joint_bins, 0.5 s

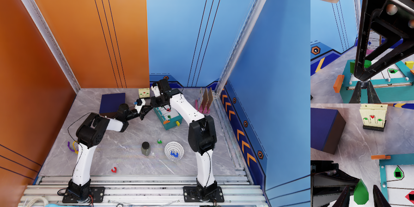R joints 24 119 108 -43 -12 7, 478 -53 168, 45 42 -79, 42 -88 -23, 35. L joints -25 131 71 62 41 3, 472 -30 134, 42 -91 2, -90 -42 -9, 9. Camera -134 -58 879, 65 0 -76, 0 -100 0

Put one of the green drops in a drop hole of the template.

128 126 125 130 128 129 8 128 128 128 128 128 128 0
